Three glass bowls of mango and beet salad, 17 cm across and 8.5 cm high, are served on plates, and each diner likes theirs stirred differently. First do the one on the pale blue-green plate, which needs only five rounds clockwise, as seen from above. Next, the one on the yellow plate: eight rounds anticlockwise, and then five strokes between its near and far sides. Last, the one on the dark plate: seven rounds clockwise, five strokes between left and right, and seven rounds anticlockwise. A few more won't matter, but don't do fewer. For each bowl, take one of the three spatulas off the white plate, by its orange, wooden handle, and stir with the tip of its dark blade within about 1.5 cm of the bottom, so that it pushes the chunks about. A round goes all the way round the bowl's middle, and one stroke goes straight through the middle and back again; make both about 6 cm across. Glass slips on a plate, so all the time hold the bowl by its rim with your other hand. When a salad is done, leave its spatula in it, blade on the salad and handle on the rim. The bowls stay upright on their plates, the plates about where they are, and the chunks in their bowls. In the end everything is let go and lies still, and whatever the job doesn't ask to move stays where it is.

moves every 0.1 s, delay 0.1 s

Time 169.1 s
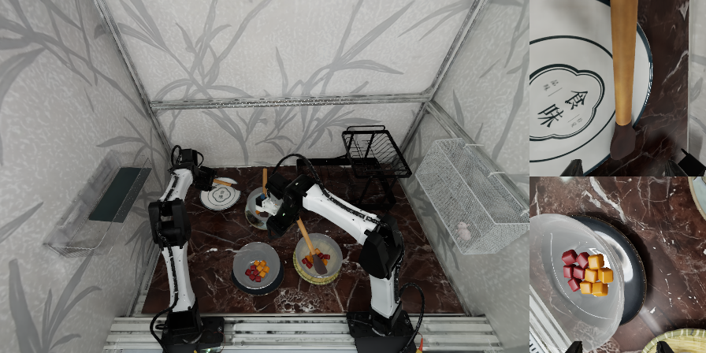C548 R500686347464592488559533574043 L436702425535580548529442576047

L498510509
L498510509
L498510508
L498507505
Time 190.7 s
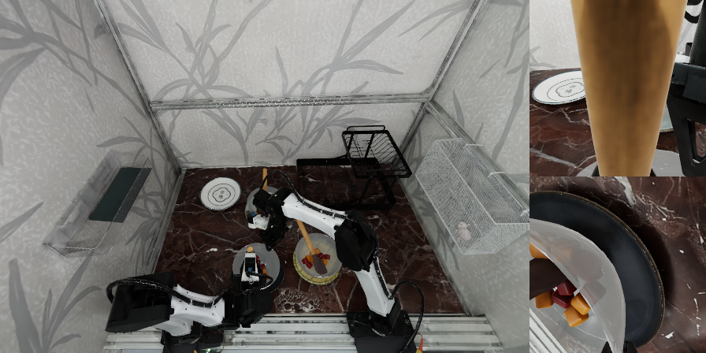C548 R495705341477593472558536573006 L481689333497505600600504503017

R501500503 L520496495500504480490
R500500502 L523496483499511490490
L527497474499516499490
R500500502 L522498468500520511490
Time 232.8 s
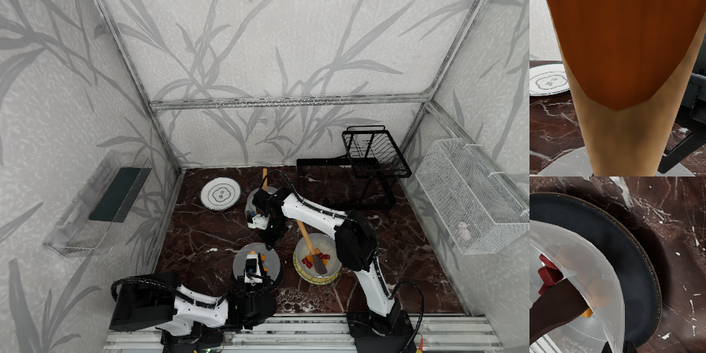C548 R495705342477594474558535574006 L485689331502506600600501498017

L490500483502509529490
L496499468503518524490
L504498457504524520490
L510500459503523508490
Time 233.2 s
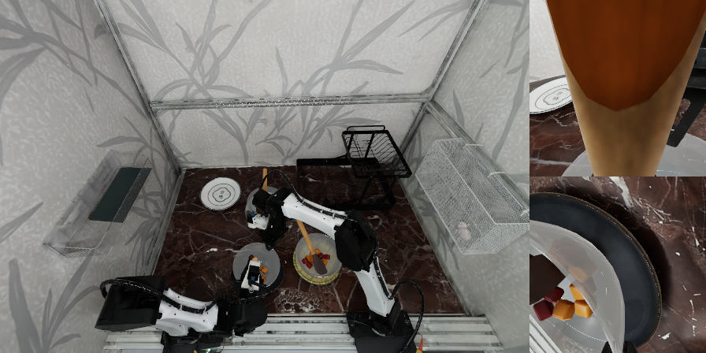C548 R495705342477594474558535574006 L483689322519506598595522480017

L513500466501518499490
L515500485497505486490
L517496498493496476490
L515494514491488469490
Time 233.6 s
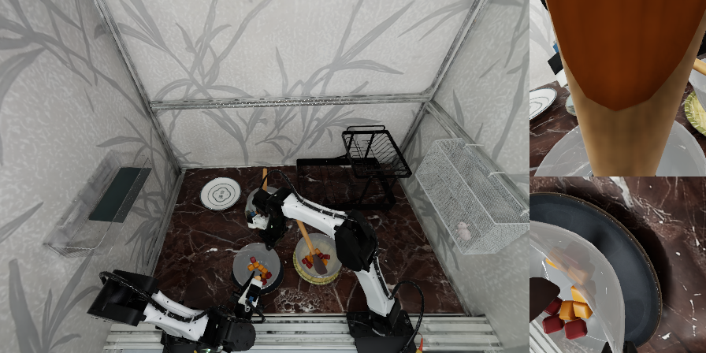C548 R495705342477594474558535574006 L486690315532505595592523468017

L515491524490485465490
L505492533493482470490
L497493536496480478490
L490495533499482491490
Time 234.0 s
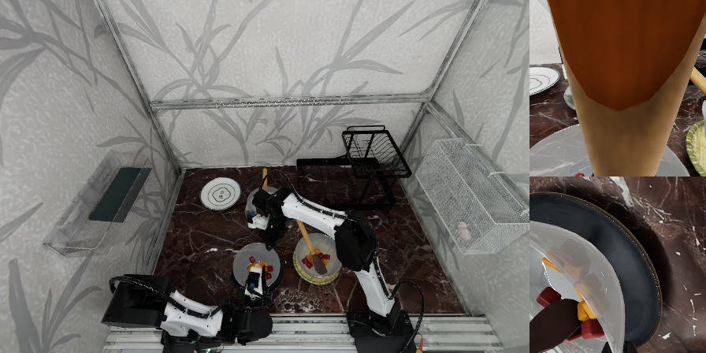C548 R495705342477594474558535574006 L489689324514506599599495486017

L485496530500484501490
L483499519501490513490
L484500510501494522490
L488501494502503528490
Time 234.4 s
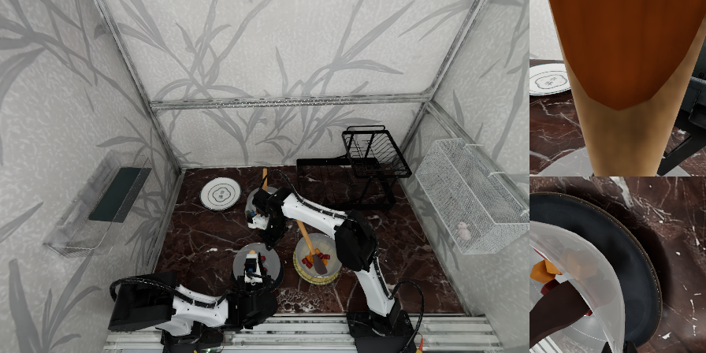C548 R495705342477594474558535574006 L485689331502507600600500498017

L489502482502509530490
L495500468504518525490
L504498457504524520490
L510499460503522508490
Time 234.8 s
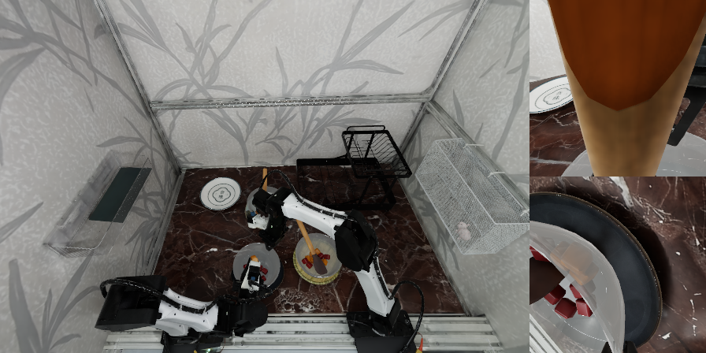C548 R495705342477594474558535574006 L483690322519506598595524480017

L514497466500518497490
L515498485497506486490
L515498498493497476490
L513495515492487470490
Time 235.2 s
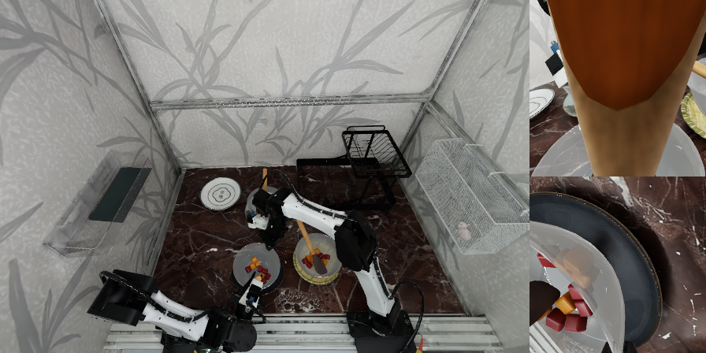C548 R495705342477594474558535574006 L487690315531505595592522468017

L514491524491484465490
L506492532493482470490
L497492536496481477490
L490493534499482489490
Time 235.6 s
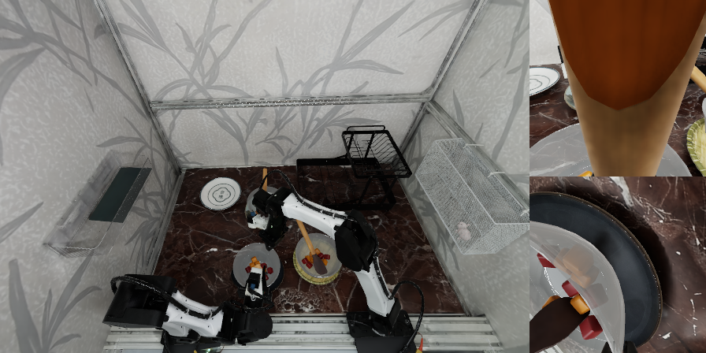C548 R495705342477594474558535574006 L489689324514506599599496486017

L486496530500484500490
L485498519501490512490
L484498510501494521490
L488500494502503527490
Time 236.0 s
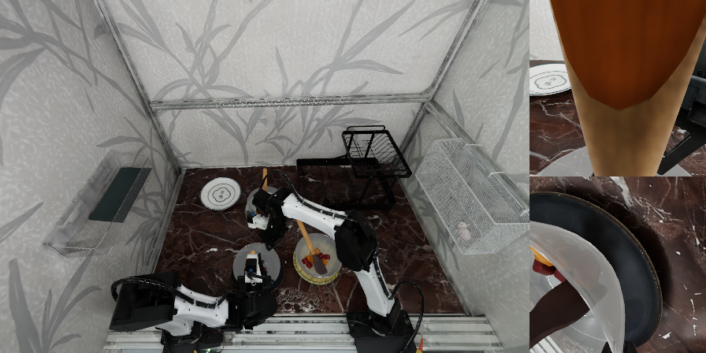C548 R495705342477594474558535574006 L485689331503506600600498498017

L489501483502509530490
L495500468504518526490
L504498458504524520490
L510498459503522507490
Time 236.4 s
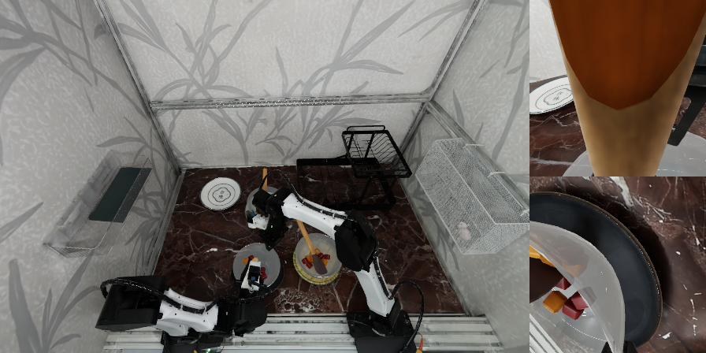C548 R495705342477594474558535574006 L483690322519506598595524480017

L514497466500518497490
L514498486497505490490
L513498502495495485490
L510497506496493486490
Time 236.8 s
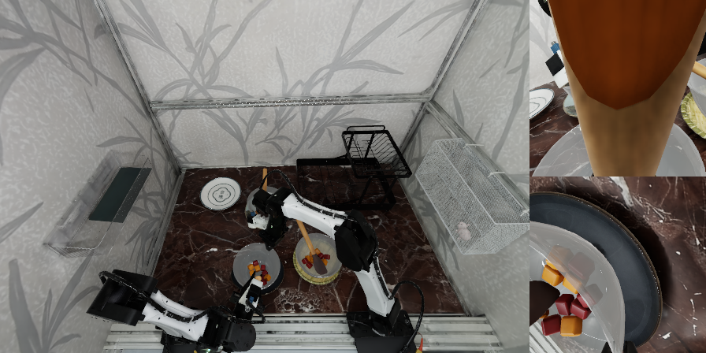C548 R495705342477594474558535574006 L487690315533506594592522467017

L508495504497495488490
L503495502498497491490
L502495501498498492490
L503495501499499493490
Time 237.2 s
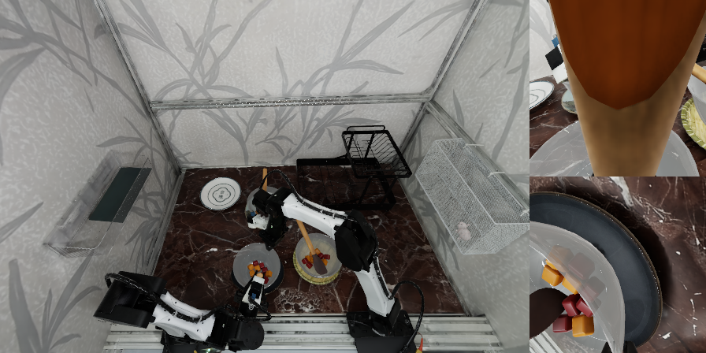C548 R495705342477594474558535574006 L488690316529506595594516470017

L503495500499499495490
L503495500499499496490
L502496500
L502497500
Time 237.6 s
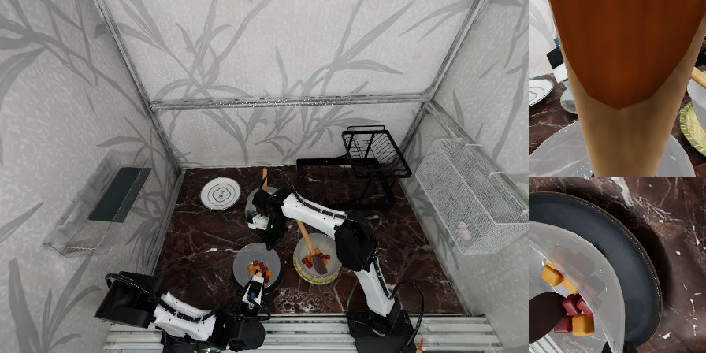C548 R495705342477594474558535574006 L489689316528506596595513471017

hold
hold
hold
L498507501499502506490
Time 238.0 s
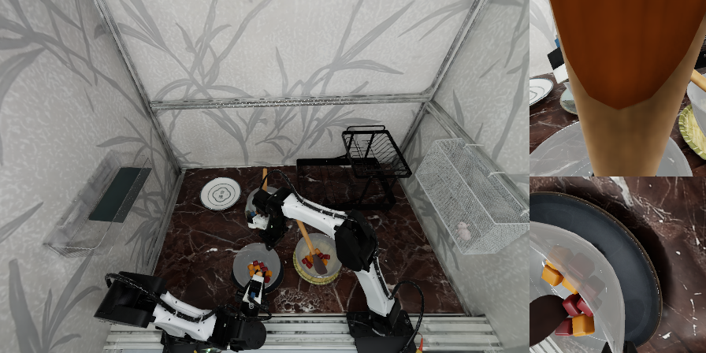C548 R495705342477594474558535574006 L489689316528506596595512471017

L495515502498502512490
L494516505492503513490
L493514507487503511490
L493508510477502503490
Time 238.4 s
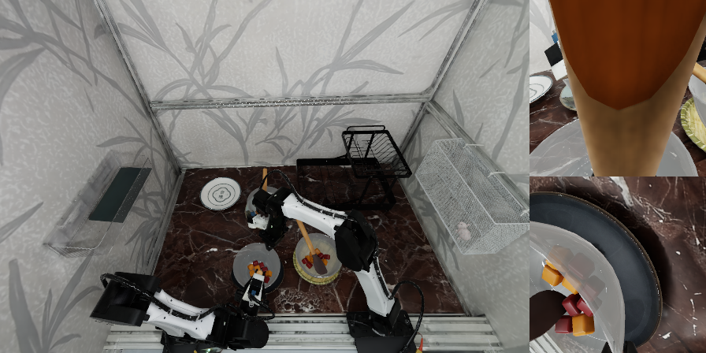C548 R495705342477594474558535574006 L489690317529512595594513469017

L492504512468501496490
L493503516458498486490
L493504517450496479490
L492515519447494476490
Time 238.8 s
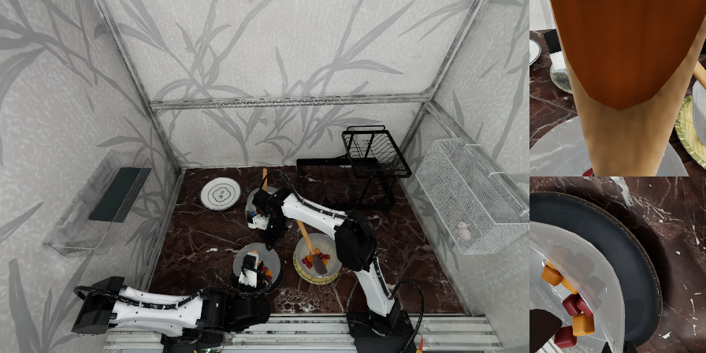C548 R495705342477594474558535574006 L487684324529534590596490473017

L493522518446494474490
L490535517449493476490
L490540516453493477490
L491543510461494481490
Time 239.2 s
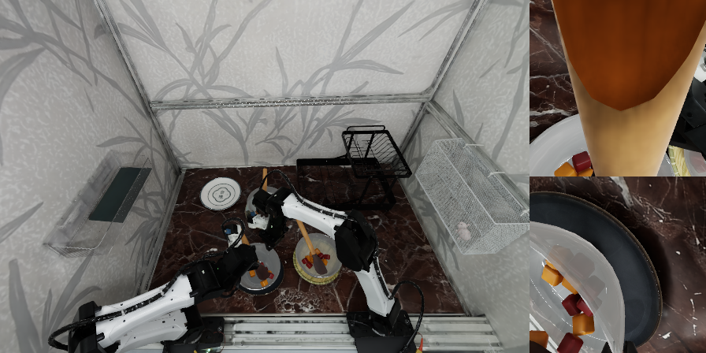C548 R495705342477594474558535574006 L479689337529568567588453509017

L491540507468495484490
L496529502478498489490
L497522500485499493490
L501514497492502496514
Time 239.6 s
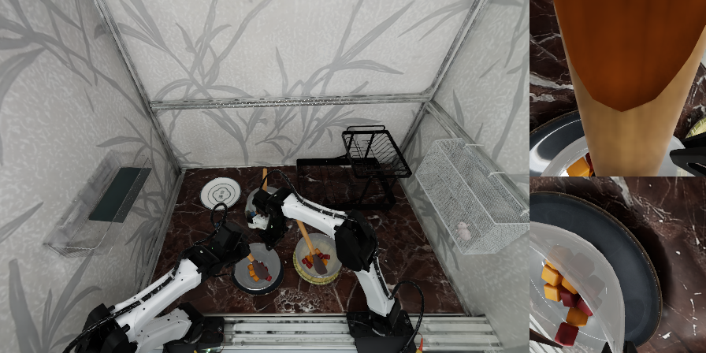C548 R495705342477594474558535574006 L475698340534580549579448531017

L501509497496502498513
L500507498498502500512
L499507499
L498508499
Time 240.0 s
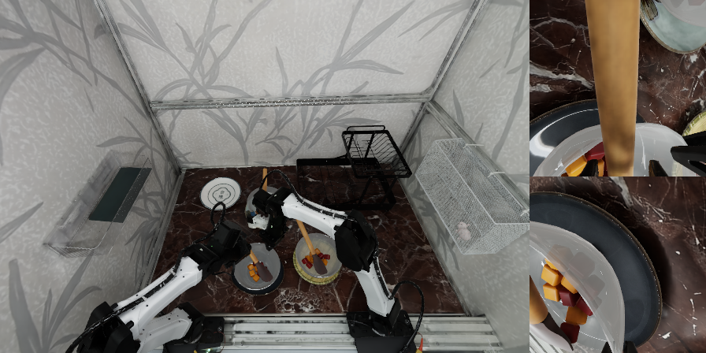C548 R495705342477594474558535574006 L476699340536581546578446532029

L498508500
R500499500500500500538 L498508499499501503500
R500500500500500500538 L497508499499501503500
R497497500500500502523 L497506498
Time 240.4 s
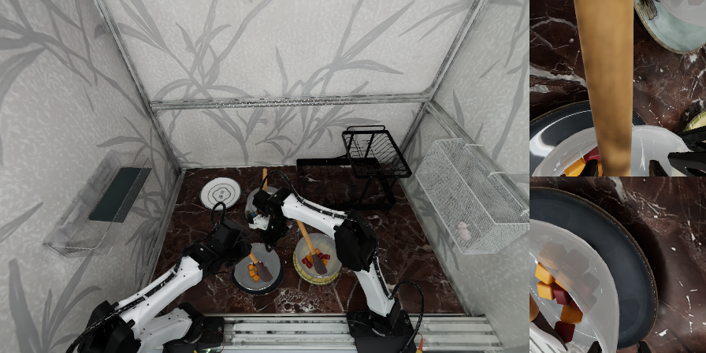C548 R497707342482595473559532574043 L476700340536581546578447533029

R491493502500500505500 L498504499
R490492503501500505500 L499502500
R490492503501500505500
R491492503501500505500
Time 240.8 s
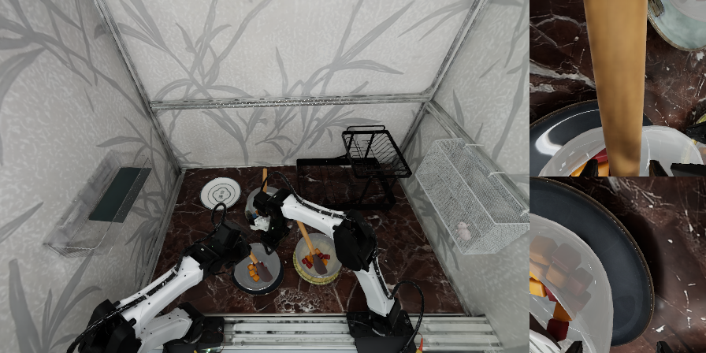C548 R498707341482595473560532574043 L476701339536582545579448532029

R492493503501500505500
R494495502500500504500
R495496501
R497496501
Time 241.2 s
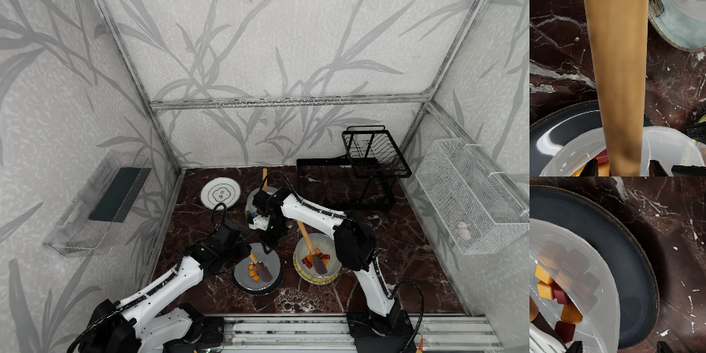C548 R496706342479594473559534574043 L476701340535582545579448532029

R499498501
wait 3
R504495500 L497498495
R506490499 L494496491500501499500
R513475497501501501500 L489483484503501498500
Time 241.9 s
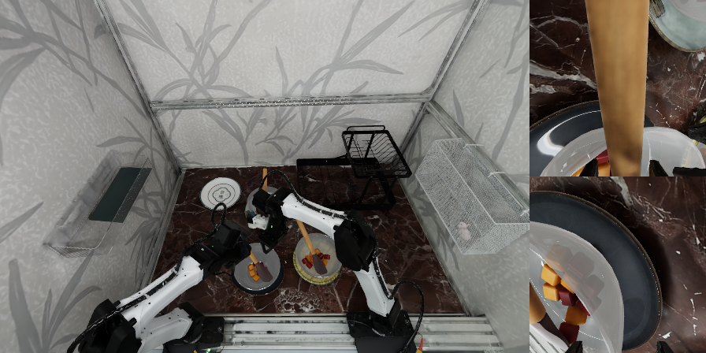C548 R495706342478594473558535574043 L475700339536581546579448532029

R519460496502501501500 L485472479504501496500
R521444496504502504500 L484457480506501495500
R522435496506502505500 L484451483507501494500
R518444496505501505500 L489452489506501495500
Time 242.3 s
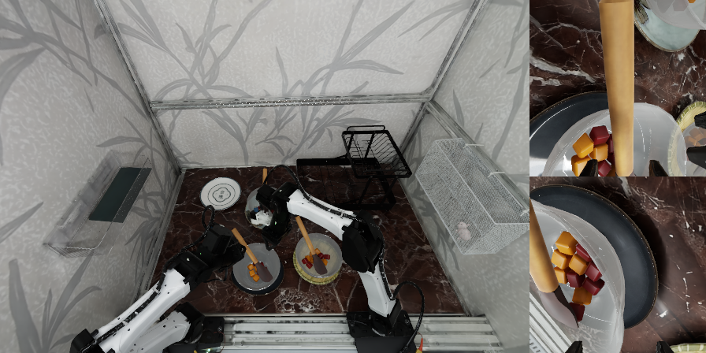C548 R499694342474594477558534574043 L470690335539575553576441528029

R514458496504500503500 L494456493506501495500
R511478496 L498473494502502497500
R509491495 L500486494500502498500
R508495496 L501494495
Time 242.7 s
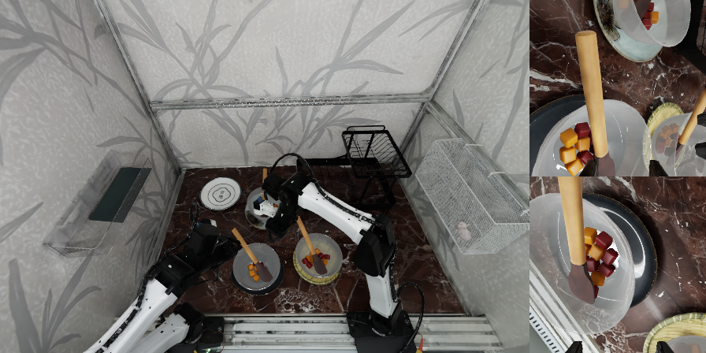C548 R501685342471593480557534575043 L469679334541570558574437524029

R506495497 L502494496499502498500
R506494497 L502493497500502498500
R505494498 L503492497500502497500
R505494498 L502492498501502498500
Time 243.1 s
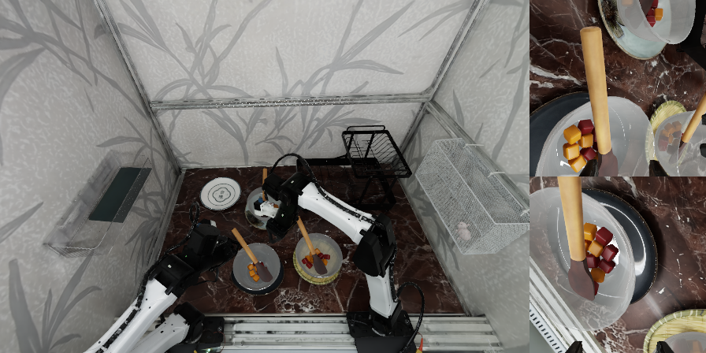C548 R502685342472594479557534574043 L469680333542571557574437525029

R504495499 L502493499
R502495500 L501496500
R501498500
hold
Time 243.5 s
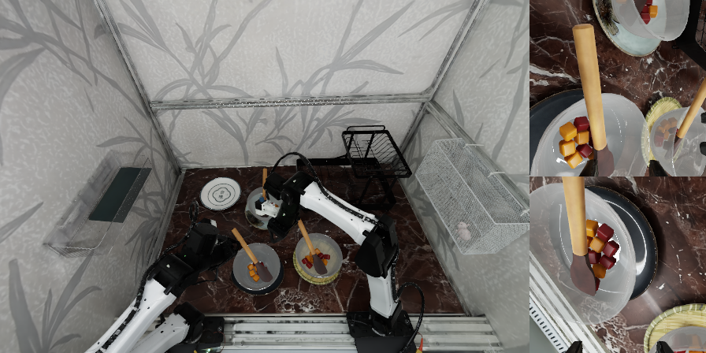C548 R503683341471594480557534575043 L469678333543570556573436523029

hold
R500502501
hold
hold
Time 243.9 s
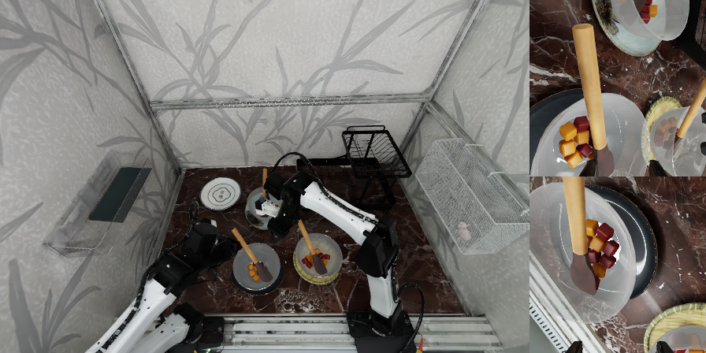C548 R503683341471594480557534575043 L469678333543570556573436523029

hold
hold
hold
hold
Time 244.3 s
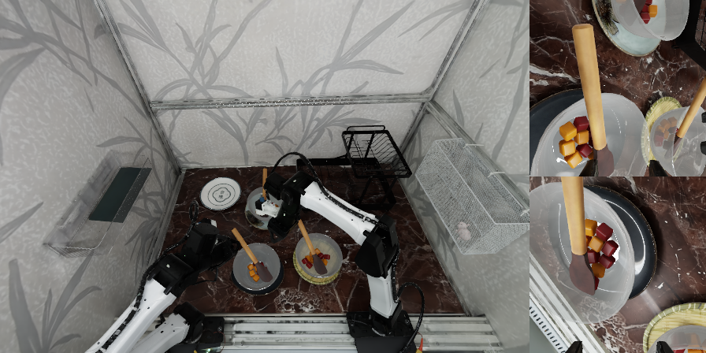C548 R503683342471594480557533575043 L469678333543570556573436523029

hold
hold
hold
hold
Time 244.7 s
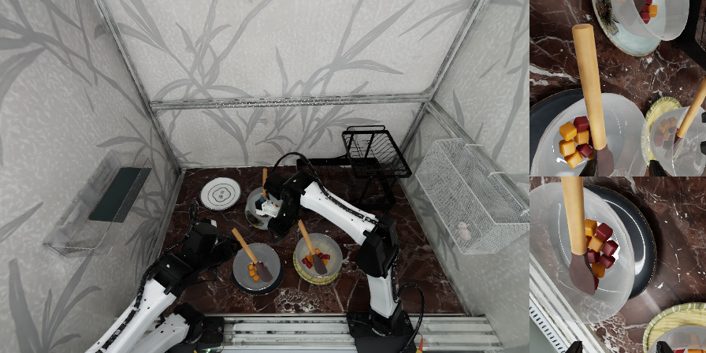C548 R503683342471594480557533575043 L469678333543570556573436523029

done
